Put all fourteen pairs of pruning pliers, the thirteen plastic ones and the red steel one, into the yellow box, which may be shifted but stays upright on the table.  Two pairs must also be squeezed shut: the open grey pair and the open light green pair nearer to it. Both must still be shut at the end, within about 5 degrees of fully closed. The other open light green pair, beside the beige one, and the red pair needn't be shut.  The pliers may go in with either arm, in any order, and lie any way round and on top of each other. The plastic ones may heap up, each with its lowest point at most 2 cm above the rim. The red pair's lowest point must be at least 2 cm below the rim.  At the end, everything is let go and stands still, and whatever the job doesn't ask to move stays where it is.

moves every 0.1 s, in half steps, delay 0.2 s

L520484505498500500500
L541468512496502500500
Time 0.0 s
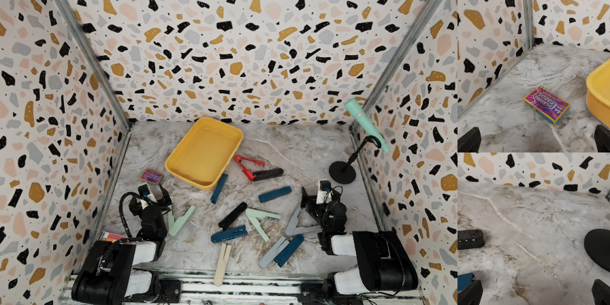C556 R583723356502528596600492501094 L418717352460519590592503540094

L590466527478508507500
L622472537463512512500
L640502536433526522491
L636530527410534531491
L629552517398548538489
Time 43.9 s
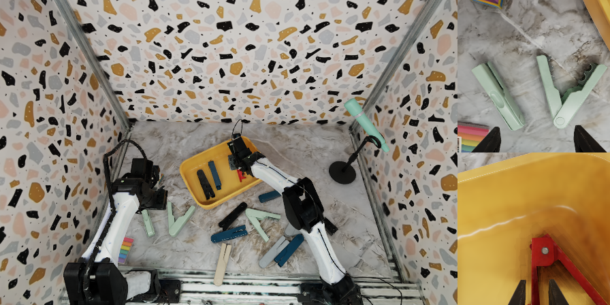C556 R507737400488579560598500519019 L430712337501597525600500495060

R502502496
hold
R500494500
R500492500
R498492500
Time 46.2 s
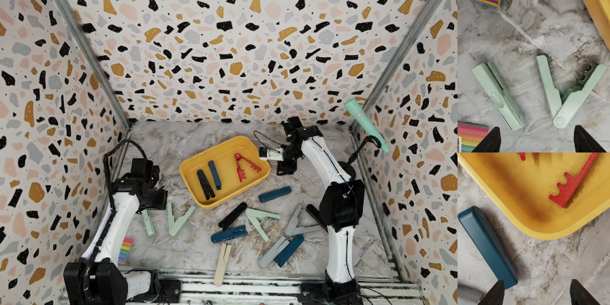C556 R551720372473596501502499600058 L430712337501597525600500495060

R497528452497448520500
R486516473501470518500
R485510483501482516500
R485504485501490514500
R487500487499492512500
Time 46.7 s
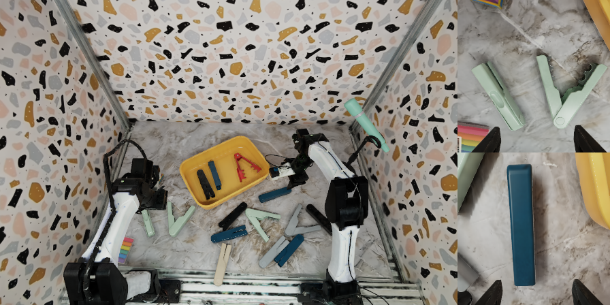C556 R555730365469595490471501596059 L430712337501597525600500495060

R489498485497494512500
R489492485497496510500
R489492483495496510500
R489490481493498510500
R489486481493498510500
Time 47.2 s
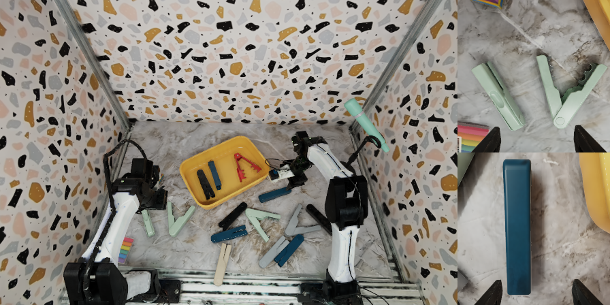C556 R554733366469595491469499595059 L430712337501597525600500495060

R489486479493498510500
R489486479493498510500
R491486478493498510500
R493486478492498508500
R495486482494498506500
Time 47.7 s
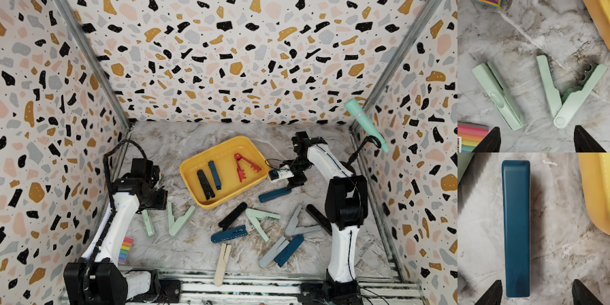C556 R553732366466594490469499595059 L430712337501597525600500495060

R499488486
R502490492
R502490498
R502490502
R500490504
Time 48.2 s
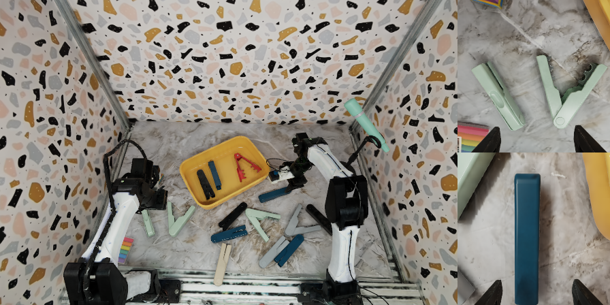C556 R553732363464592487468501595059 L430712337501597525600500495060

R500492504
R500496504
hold
hold
hold
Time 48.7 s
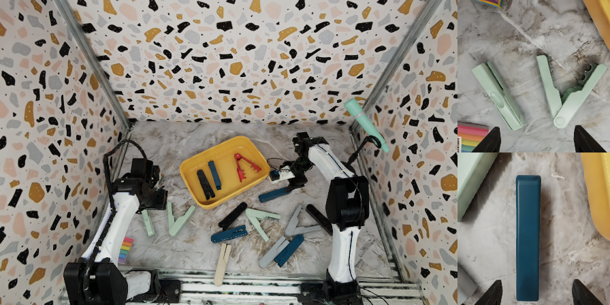C556 R553731363464593488468500595059 L430712337501597525600500495060

hold
R502502494500500498505
R501502486500498498505
R495522482
R485542487
R480556495
R476562501
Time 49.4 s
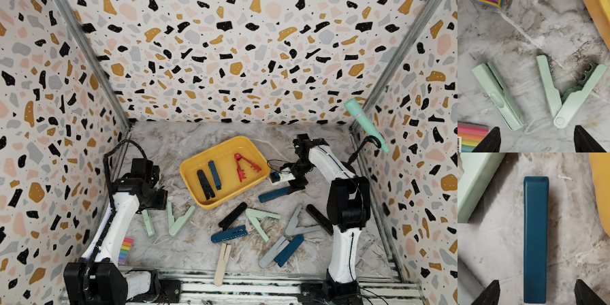C556 R553734360464592486468502595064 L430712337501597525600500495060

R476552505
R480544505
R486534507
R490528505
R492524502
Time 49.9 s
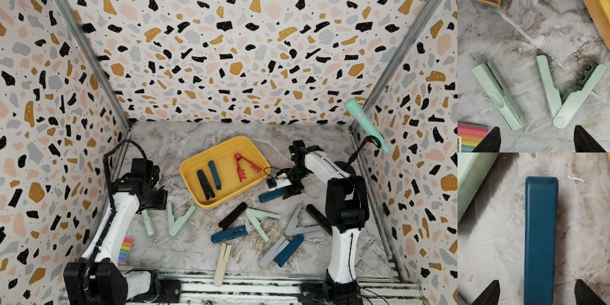C556 R551739360464593488467499594064 L430712337501597525600500495060

R492522498
R494522496
R494522494
R498520496496502498460
R502516496496502498460
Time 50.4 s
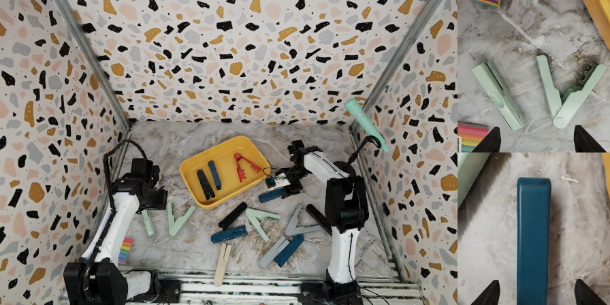C556 R549740360464593489468498595064 L430712337501597525600500495060

R502508500498500498460
R502502500500500498474
R502502502500500500475
R502502500500500500475
hold
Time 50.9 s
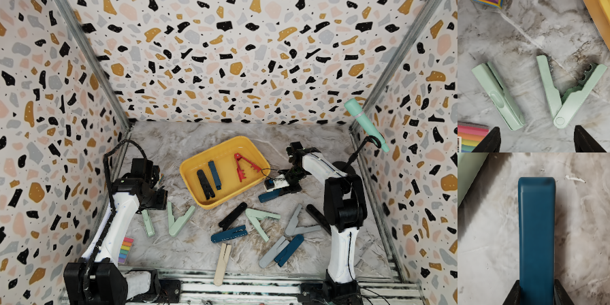C556 R549741360465593488468501595025 L430712337501597525600500495060

R502464500
R502426500
R502388500
R500360500
R502386492
R503418482
R503448478
R503458486
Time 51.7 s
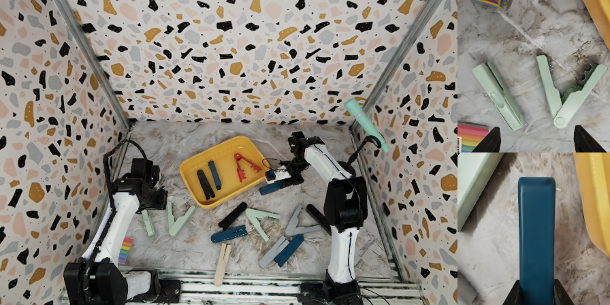C556 R549728362465593488468501595025 L430712337501597525600500495060

R502458492
R500460496
R500460500506500502490
R498468502506500502490
R500482504
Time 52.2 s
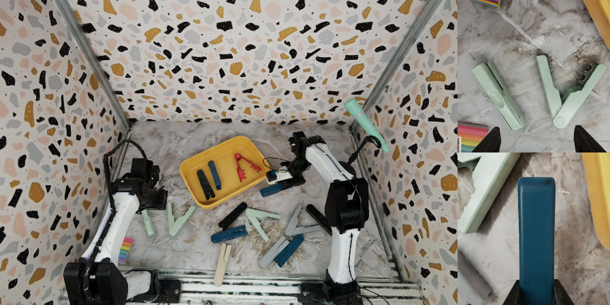C556 R550724360465593487468502595026 L430712337501597525600500495060

hold
R500506500
R498506500
R498506500
R498506502
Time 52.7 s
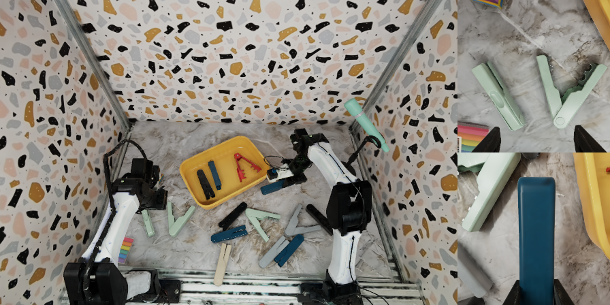C556 R550722360465593488468500595026 L430712337501597525600500495060

R498506502
R500506502
R500506502
R498506502
R498506502
R498472502 L482524499492486496500
R500440502 L464548496484472493500
R459434518498518496490 L450572493471452492500
R421450528493538490490 L448584493465440490500
R396486532487570485490 L460572494469442492500
R390512532483598481490 L466558496474448495500
R402520539487620485490 L474540495482460497500
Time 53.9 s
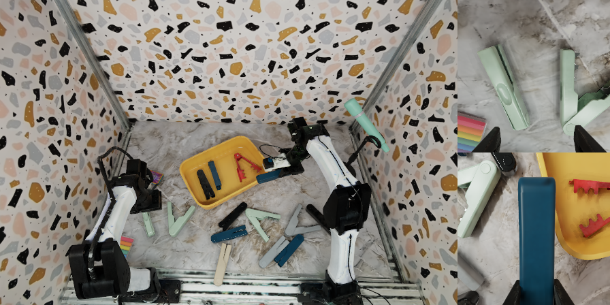C556 R539710367465594497479495598025 L422724336500600509598498522060

R411514561499634490490 L478532497486470499500
R412514575510638499490 L482522499492478500500
R408514583516640505490 L484518499494486500500
R407528585519640513490 L486516499494492500500
R405540589521640519490 L488518495494494500500
